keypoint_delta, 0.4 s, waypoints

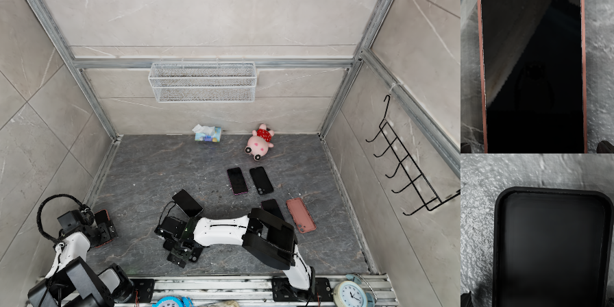R -177 868 256, -30 95 11, 37 0 93, 91. L -502 863 294, -21 91 36, 86 -1 51, 91. Camera 888, 0 77 64, 100 0 0

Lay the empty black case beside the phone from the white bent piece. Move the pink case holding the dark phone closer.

R501503502496501500504500506 L503507499499502501493499493
